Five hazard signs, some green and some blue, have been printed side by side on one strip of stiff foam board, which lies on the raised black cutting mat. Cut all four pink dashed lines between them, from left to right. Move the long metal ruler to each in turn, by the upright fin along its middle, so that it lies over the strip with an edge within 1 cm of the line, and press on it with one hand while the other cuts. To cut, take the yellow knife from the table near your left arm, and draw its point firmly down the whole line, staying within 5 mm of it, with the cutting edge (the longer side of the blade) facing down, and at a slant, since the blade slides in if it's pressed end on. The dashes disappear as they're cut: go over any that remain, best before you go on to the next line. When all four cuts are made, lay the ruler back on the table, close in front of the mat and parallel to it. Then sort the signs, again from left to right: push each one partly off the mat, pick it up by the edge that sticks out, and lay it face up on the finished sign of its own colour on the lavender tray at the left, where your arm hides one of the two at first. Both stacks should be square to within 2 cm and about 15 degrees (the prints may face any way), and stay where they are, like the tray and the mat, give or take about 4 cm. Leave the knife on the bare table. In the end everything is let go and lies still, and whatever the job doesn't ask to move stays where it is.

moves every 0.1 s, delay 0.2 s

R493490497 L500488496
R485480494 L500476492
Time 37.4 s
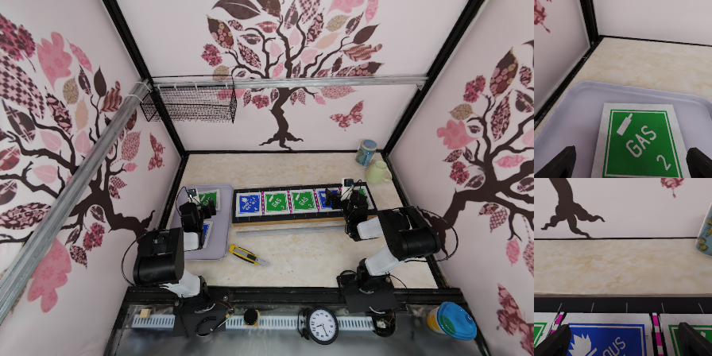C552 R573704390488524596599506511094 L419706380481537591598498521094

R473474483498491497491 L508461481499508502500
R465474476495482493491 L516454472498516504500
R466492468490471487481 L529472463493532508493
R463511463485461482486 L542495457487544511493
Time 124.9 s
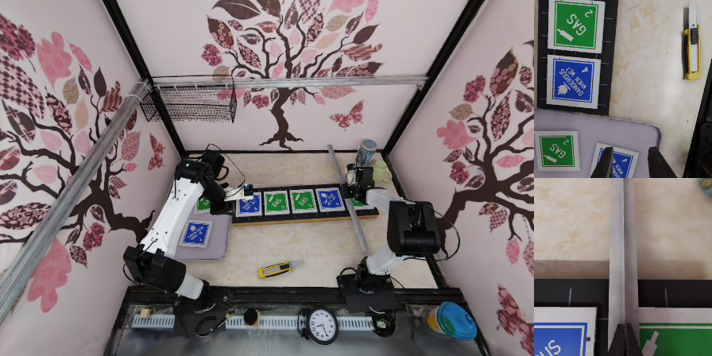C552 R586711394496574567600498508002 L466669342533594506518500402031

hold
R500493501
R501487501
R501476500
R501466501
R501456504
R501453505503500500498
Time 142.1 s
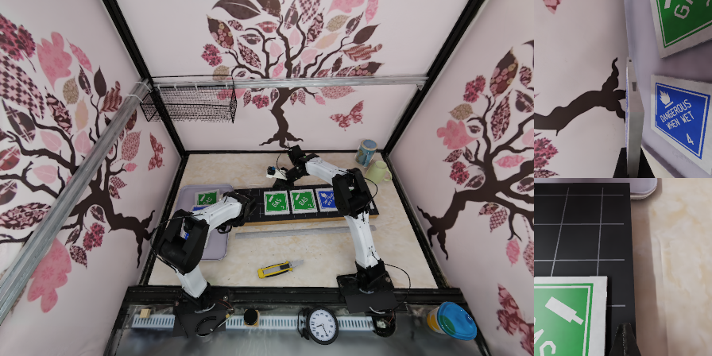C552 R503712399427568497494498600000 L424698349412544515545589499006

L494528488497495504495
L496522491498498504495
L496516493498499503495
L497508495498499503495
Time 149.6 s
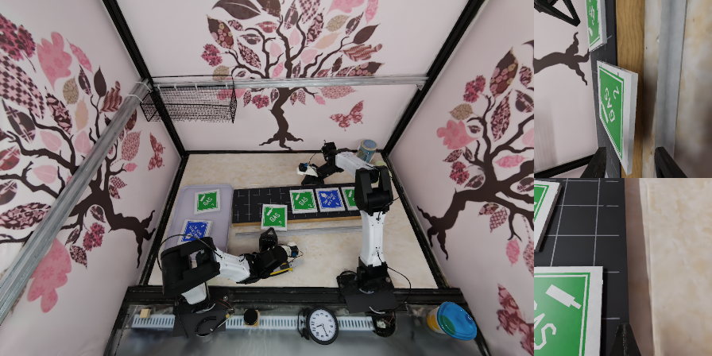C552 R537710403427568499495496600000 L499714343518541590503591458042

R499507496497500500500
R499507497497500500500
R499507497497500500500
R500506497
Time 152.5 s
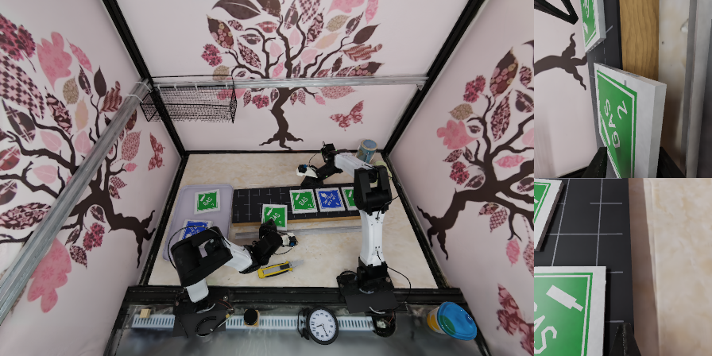C552 R537712402427568497494498600000 L499717355520542589500590457038

L503469505500502499483
L502473504500502500488
L501484502499502501478
L500492500499502502484
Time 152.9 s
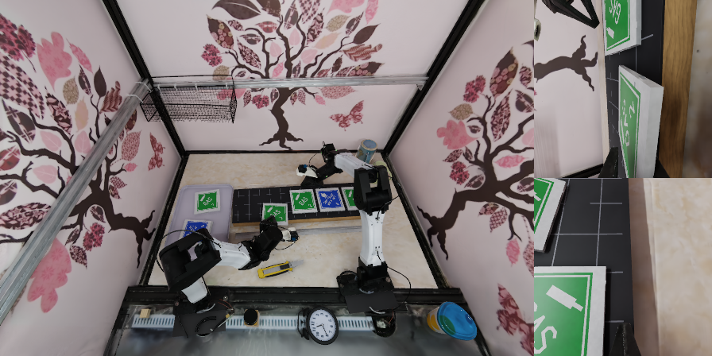C552 R537712402427568497494498600000 L500707357521540589503591459016

L500497498499502502495
L500497498499502501495
L500496498499502500495
L500488498
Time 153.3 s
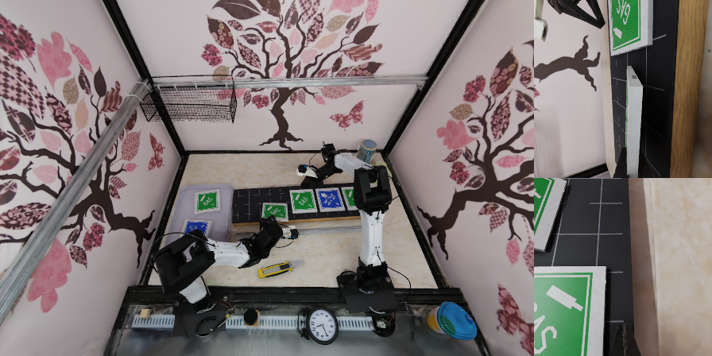C552 R537712402427568497494498600000 L500706357521540589502591458005

L501480499
L502467500
L502458500
L483459503500499500495
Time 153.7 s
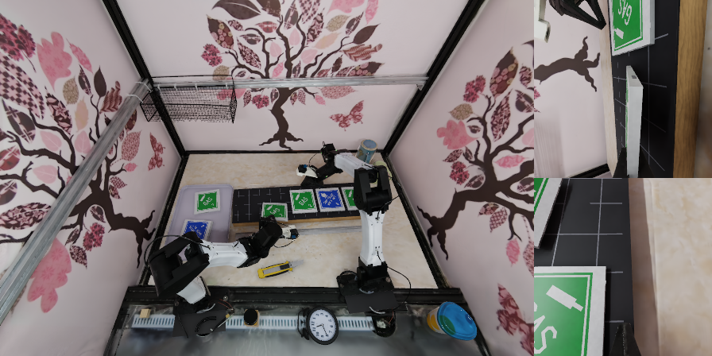C552 R537712402427568497494498600000 L500702357522541588501591458006

L463465506
L436485514499496503495
L422501519498495504495
L416517521497496505495
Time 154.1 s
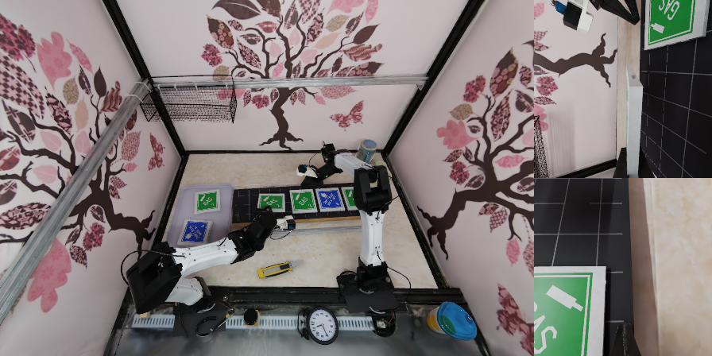C552 R537712402427568497494498600000 L491686361520537591507592461006

L420519521496498505495
L425513522498501502495
L429507523500502500495
L432505524502504500495
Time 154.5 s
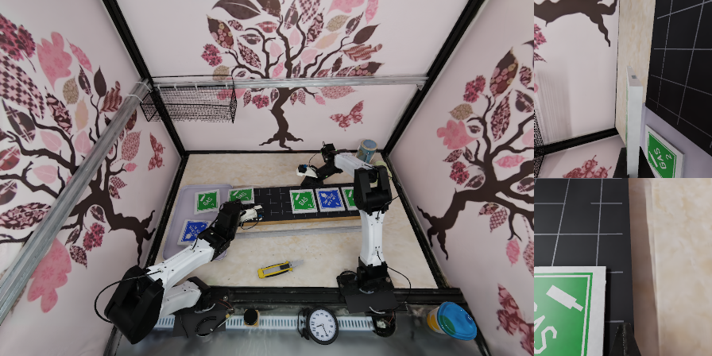C552 R537712402427568497494498600000 L457690369504542591508590458006

L435503526503505500495
L442509526503506500495
L447510527503506500495
L472512523506508500495
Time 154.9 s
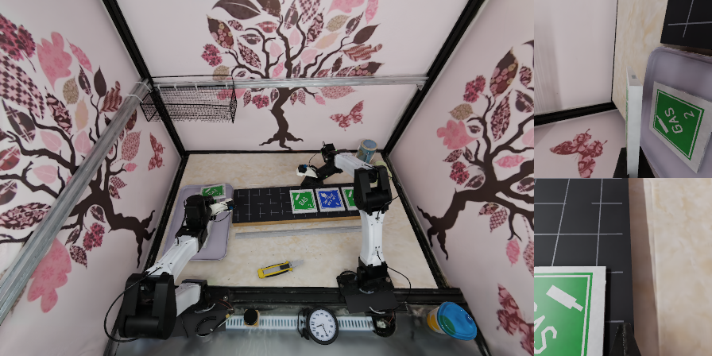C552 R537712402427568497494498600000 L428695375495546589513588455006

L490514518508508500495
L505517512509508501495
L508520506507507500495
L508514504506505500495
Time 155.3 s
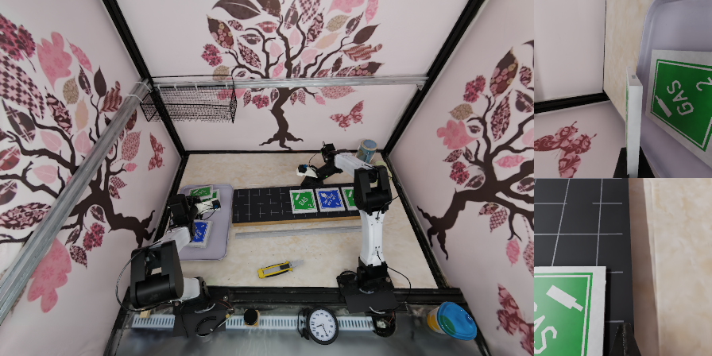C552 R537712402427568497494498600000 L418703380498546589513588455006

L506506504506504500495
L505499504506503501495
L505499502505503500495
L505501500503502500495
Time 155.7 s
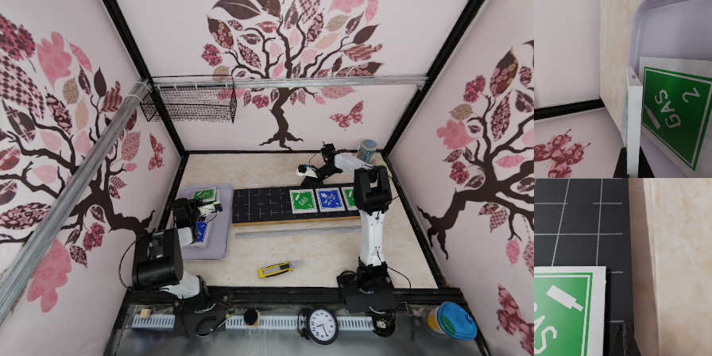C552 R537712402427568497494498600000 L419707381500543590511590457006

L505502499
L505504498
L505504498
L504504498
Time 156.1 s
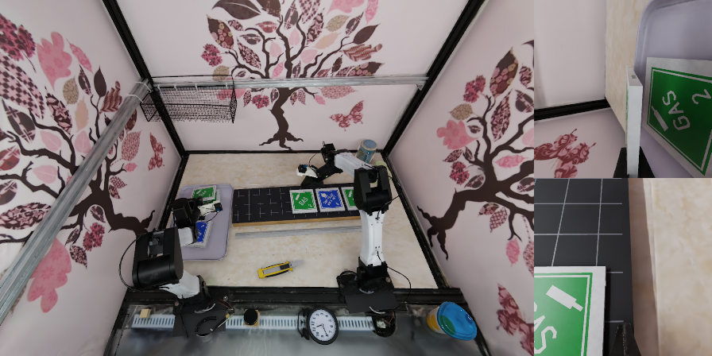C552 R537712402427568497494498600000 L419707382500541591511591459006

L503502499
hold
hold
hold
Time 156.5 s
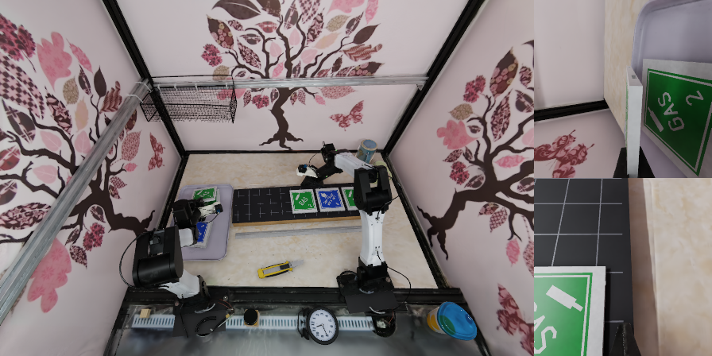C552 R537712402427568497494498600000 L419707381501541591511591459006

hold
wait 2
L501506500
L501510500500501500495
L501514500
